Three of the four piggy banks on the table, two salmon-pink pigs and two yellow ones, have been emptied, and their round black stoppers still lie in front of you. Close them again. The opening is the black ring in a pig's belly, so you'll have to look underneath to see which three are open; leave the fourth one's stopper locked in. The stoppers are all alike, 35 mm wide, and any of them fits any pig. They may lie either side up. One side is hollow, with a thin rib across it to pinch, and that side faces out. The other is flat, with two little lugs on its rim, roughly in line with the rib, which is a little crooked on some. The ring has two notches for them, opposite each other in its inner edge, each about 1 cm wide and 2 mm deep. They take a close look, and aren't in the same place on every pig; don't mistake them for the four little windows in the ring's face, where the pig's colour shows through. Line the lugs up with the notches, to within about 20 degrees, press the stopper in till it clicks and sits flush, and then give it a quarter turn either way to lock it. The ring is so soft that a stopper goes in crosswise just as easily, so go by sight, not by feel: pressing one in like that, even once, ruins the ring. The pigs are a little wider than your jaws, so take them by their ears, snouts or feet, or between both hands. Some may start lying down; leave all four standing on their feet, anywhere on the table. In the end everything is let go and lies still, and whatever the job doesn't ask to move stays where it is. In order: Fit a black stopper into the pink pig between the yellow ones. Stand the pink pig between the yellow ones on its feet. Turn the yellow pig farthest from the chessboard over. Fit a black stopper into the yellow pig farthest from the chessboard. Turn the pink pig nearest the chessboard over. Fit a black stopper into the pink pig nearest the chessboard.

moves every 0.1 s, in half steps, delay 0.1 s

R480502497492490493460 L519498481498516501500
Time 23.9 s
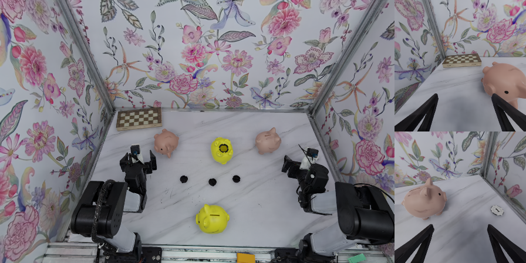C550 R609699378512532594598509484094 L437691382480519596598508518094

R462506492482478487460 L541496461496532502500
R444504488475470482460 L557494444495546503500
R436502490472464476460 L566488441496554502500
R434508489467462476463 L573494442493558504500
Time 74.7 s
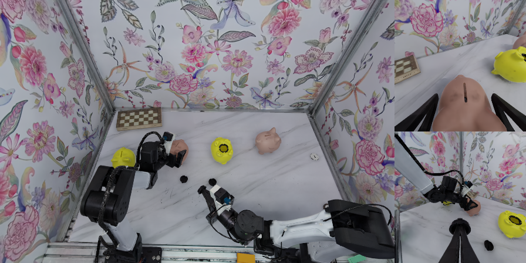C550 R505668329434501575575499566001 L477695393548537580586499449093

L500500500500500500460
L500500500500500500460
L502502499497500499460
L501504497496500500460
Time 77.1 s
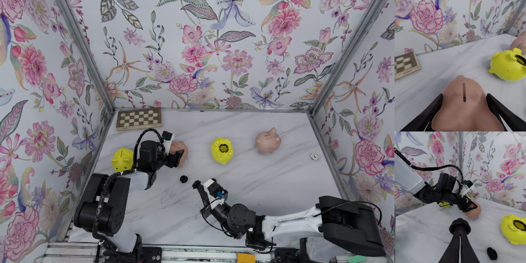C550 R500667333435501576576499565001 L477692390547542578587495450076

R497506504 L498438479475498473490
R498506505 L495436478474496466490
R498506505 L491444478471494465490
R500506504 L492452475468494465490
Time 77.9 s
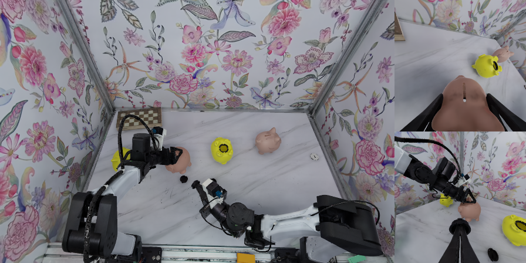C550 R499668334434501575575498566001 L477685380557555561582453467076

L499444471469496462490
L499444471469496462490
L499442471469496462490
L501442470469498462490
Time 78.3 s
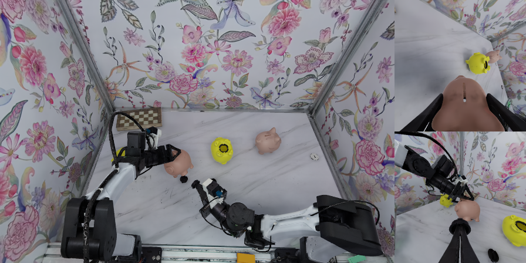C550 R499668334434501575575499566001 L476682375564557552573434484076

L501442470471498461490
L501442470471498461490
L501444468471498461490
L500442469471498461490
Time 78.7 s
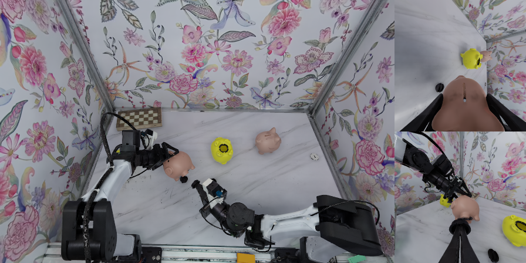C550 R499668334434501575575499566001 L476679370571556542561421503076

L501442470472498463490
L500444473476500467490
L501450477483500471490
L502458486493502477490
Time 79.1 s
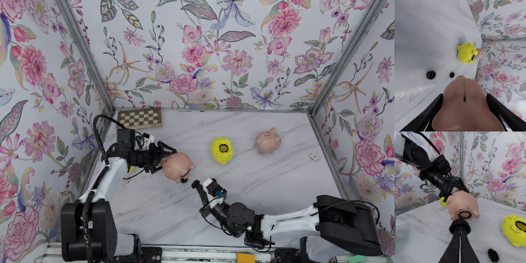C550 R499668334434501575575499566001 L476675365578552534548415521076

L501462488493500479490
L499460489494500480490
L499458489492500480490
L499456489493500477490
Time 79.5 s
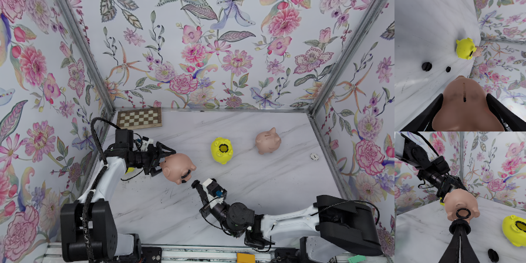C550 R499668334434501575575499566001 L476674362582549530541414530076

L499458494497500481490
L497464499503502485490
L497468504509502491490
L497468506512502492490
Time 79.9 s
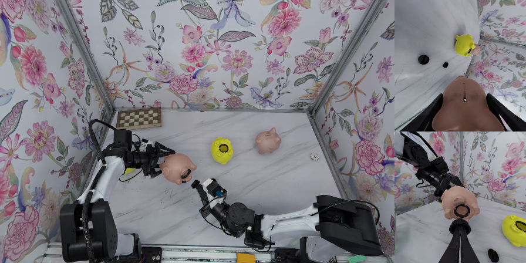C550 R499668334434501575575499566001 L476672361584547528536414537076

L497470506512502494490
L497470508512502494490
L498474505511502494490
L500482504510502497490
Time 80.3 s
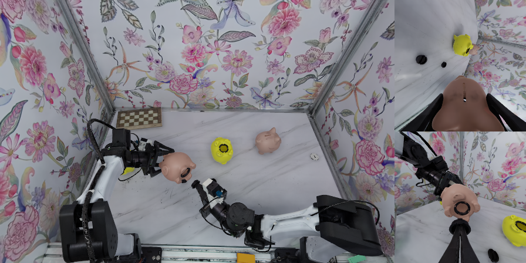C550 R499668334434501575575499566001 L476670361585545528534413536076

L501490502508502498490
L501494502507500501490
L499496503
hold
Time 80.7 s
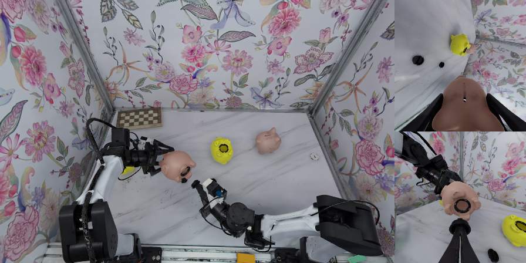C550 R499668334434501575575499566001 L476669361586542529533411533076

hold
L500506500
L499506498
L499506498
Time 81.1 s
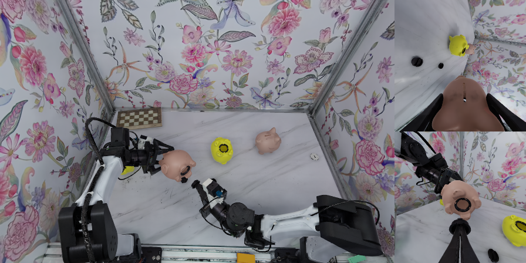C550 R499668334434501575575499566001 L476668362586542530533411531076

L499506498
L499506498
L499506498
R500500500505500493500 L499506498
R500500500511500487500 L499506498
R493498513519500476500 L499506498
R485496523526500468500
R476494533531500464500
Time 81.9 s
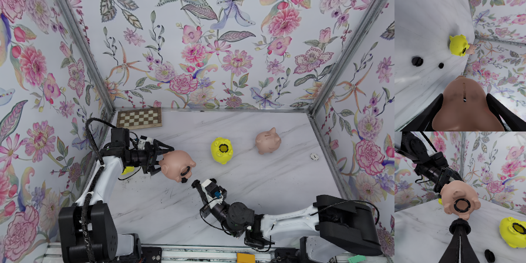C550 R499669335435501576575491565001 L476668361586542530533411532076

R469486532533496463500
R473486518526496473500
R476488515522496477500
R477492512519496479500
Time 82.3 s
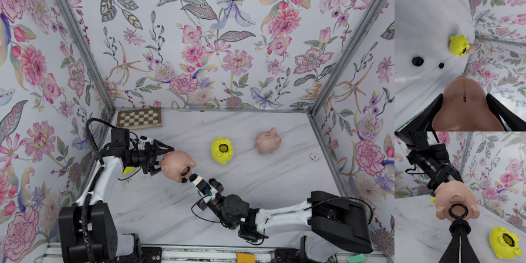C550 R497669340435502576572469562001 L476669361586542530533411532076

R477488516518496482500
R481486515515496485500
R480488513511496490500
R480492510507496492500
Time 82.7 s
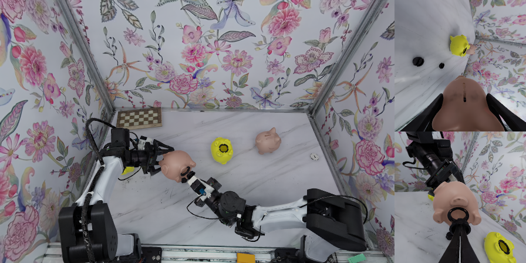C550 R495668342435501576570461560001 L476669362585543530533411532076

R479492511504498495500
R480492510
R485492506
R488492504
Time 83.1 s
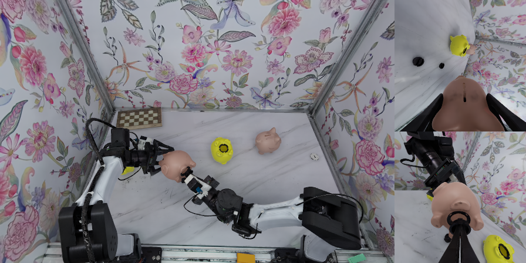C550 R493668344435502576568458560001 L476669362585543530533411532076

R491490500
R491490500
R491490500
R491490500
R493492499
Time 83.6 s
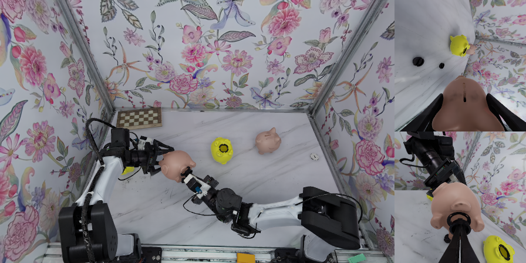C550 R492668344435502576568458560001 L476669362585543530533411532076

R496496500
hold
hold
hold
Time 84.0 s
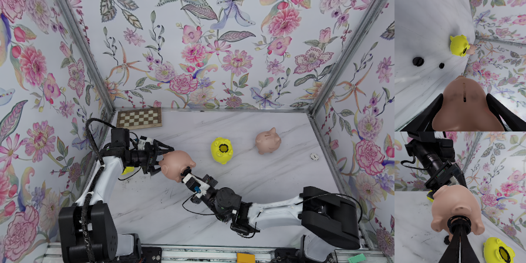C550 R492667344434501575568457560001 L476669362585543530533411532076

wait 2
R498502501
R496504502
R496504505
R496500505
R497494506
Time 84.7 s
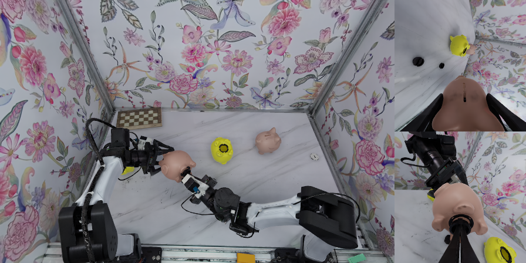C550 R491669345434502575567457560001 L476669362585543530533411532076

R496492509
R494494510
R492496511
R494496510 L504498498
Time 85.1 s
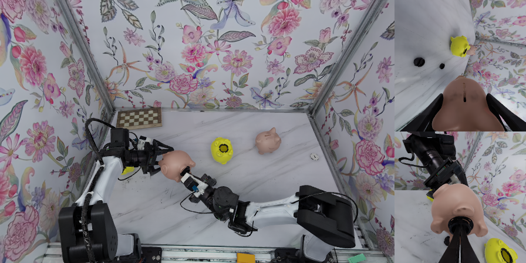C550 R490669346434502575567457560001 L475669362585543531533411532076

R497494506 L505496497
R497492504 L504496495
R499494503 L504496495
R499494503 L504496495
R499494503 L504496495
R499494503 L504496495
R499494503 L504496495
R498494501 L504498495
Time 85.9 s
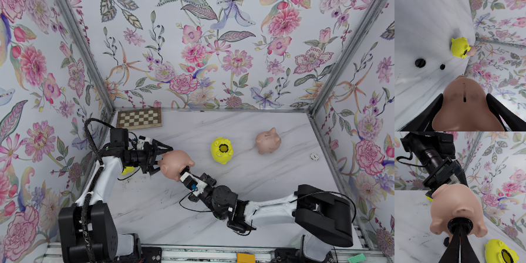C550 R490669346434502575567457560001 L475669362584543531534412532076

R498494501 L504498495
R498494501 L504496495
R498494501 L504498495
R498494501 L504498495
R501494502 L509494491497506495490
R501494502 L515492485495508491490
R501492506 L524488476495512487490
R503492510 L534484465490516480490
R504488521502504504500 L555470436483528466490
R504486529502506504500 L577454406474540450490
R505490527502506504500 L570458412474536455490
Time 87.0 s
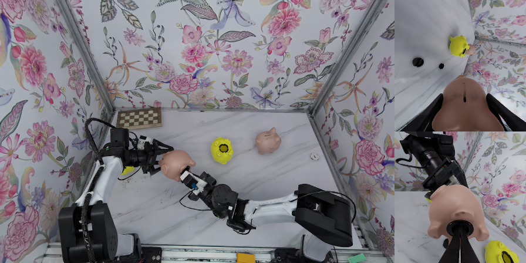C550 R490668347434501575568457560001 L476668362586542530533411531076

R504492525502506504500 L568460413474536455490
R501496511501504502500 L540480443482522473490
R501500497500500500500 L515498477488508490490
R499502494 L510502484490504494490
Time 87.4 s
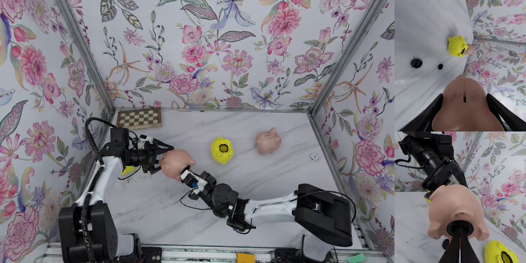C550 R490668348434501575568458560001 L476668362586541531532410529076

R500502491 L503504492492502497490
R500504491 L503504489492502497490
R501502493 L503504489492502497490
R501504493 L504504491492502497490
R501502493 L504504491494502497490
R501502493 L504504491495502498490
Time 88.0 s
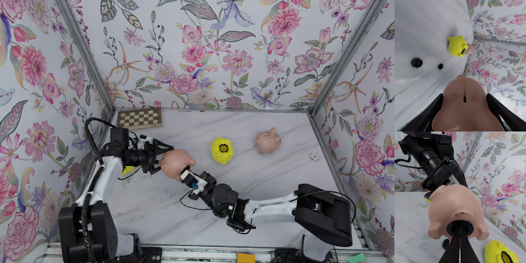C550 R490668348434501575568458560001 L476668362586541530532410530076

R502504495 L504504491495502498490
R502502495 L505504493495502498490
R502502495 L505504493495502498490
R502502495 L505502493495502498490
R502504495 L505502493495502498490
R502502495 L505502493495502498490
R501504493 L505502493495502498490
R502504495 L505502493
R501502497489500513500 L503500494496502497490
R500500500475500526500 L504498495499502498490
R500500500456500550500 L503500496
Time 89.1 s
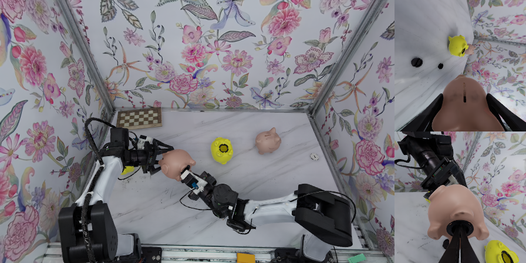C550 R490668348435501576569460560001 L476668362586541530532410531076

R497500499440500567500 L503500496
R497502499424500584500
R497502499414498594500 L504500498
R496500497408498601500 L502500499
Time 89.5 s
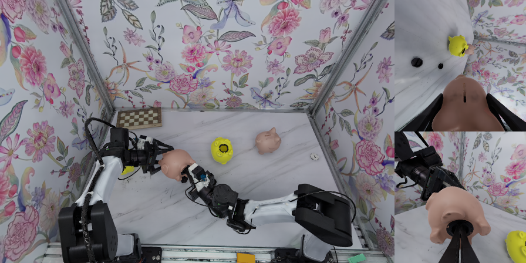C550 R490667348435501576576500565001 L476668362586541530532410530076

R496500497406498605500
R496500497408498601500
R496500497413498597500 L502500499500500500490
R496500497426498583500
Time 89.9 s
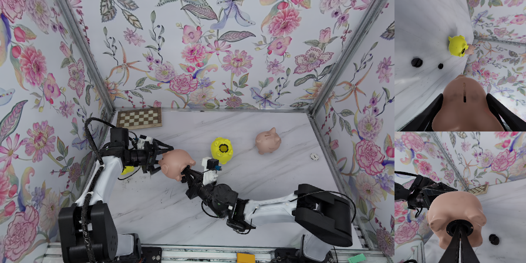C550 R490667348435501576561560552001 L476668362586541530532410530076

R496500497437498571500 L500502500
R496500497457498547500
R496500497474498527500
R496500497487498514500
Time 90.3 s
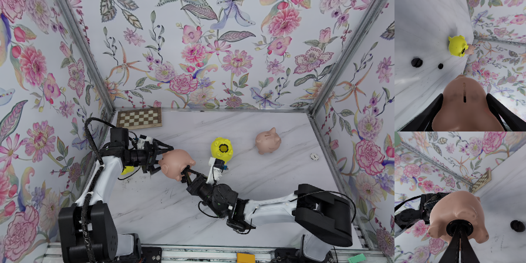C550 R490667348434502576536589529001 L476668362586541530532410530076

R496500497492498506500
R496500497
R496500497
R496500497
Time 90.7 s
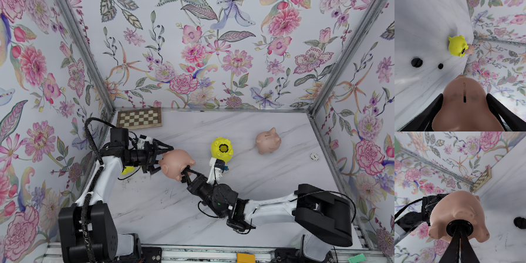C550 R490667348434502576533590527001 L476668362586541530532410530076

R496500497
R496500497
R496500497
R496500497
R496500497
R496500497
R496500497500498500514
R496500497499498498508
R498500496499498498505
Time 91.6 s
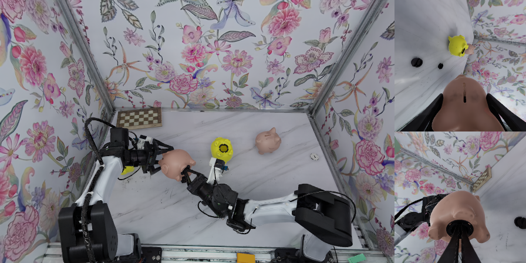C550 R490667348434502575533591527006 L476668362586541530532410530076

R498502496
R498502496
R498502496
R498502496
R498502496
R498502496
R498502496
R498502496
R498502496
R498502496
R498502496
R498502496
R498502496
R498502496
R498502496
R498502496
R498502496
R508502485 L496502505
R518502475 L490502512
R547504469488500499500 L489506526506498508490
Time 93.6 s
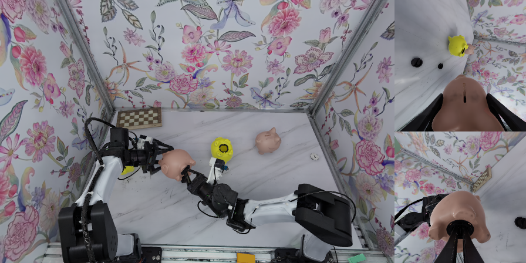C550 R490667348434501575533591527008 L476668362586541530532410530076

R577506469478504500500 L486508543513498516490
R584514493463506499500 L483514567526494529490
R577524519453510497500 L480518587539488541490
R569548538445510490500 L475524601546484550490
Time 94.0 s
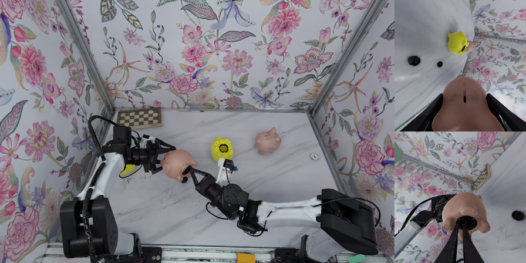C550 R498662346434504575528594519008 L478668363587542526534411530076

R565562543439508486500 L472524611554482556490
R560558537438504489500 L468522620556480557490
R559552531437504492500 L464518627559478557490
R558550526437504492500 L462514628559476557490
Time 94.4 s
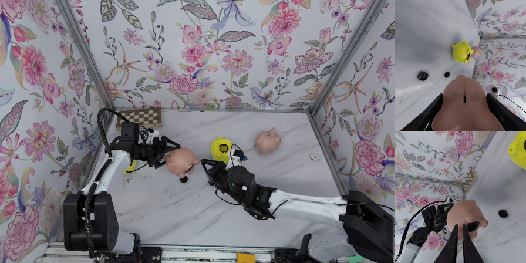C550 R507664356438523575528596494008 L480673370579552532550415517076

R558550524437502492500 L461508630562476558490
R558548522437502492500 L461504633563476557490
R559548519436502493500 L457500635565474556490
R557550515436502493500 L456496637565474556490
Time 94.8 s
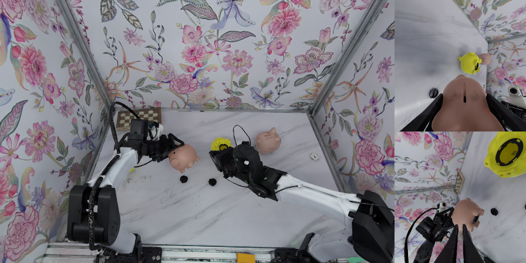C550 R515665365440541569526591468008 L481678379567561542566425503076

R556560516433502492500 L456490637567474555490
R555568514432502490500 L456484637567474555490
R556568512430502491500 L454478638569474555490
R554560508431502493500 L454474638570474552490
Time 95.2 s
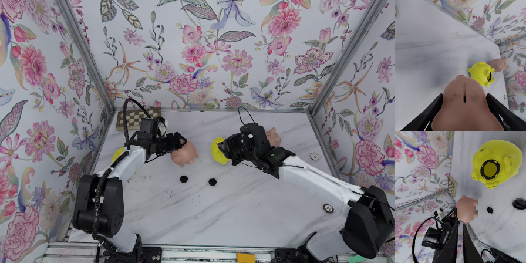C550 R524666374442557558523580444008 L482683389554565553580441491076

R555554506432502495500 L454470641570472552490
R554554504432502495500 L453466639571472551490
R555554503431502493500 L454460638571472551490
R555554501429502494500 L453454637573472550490
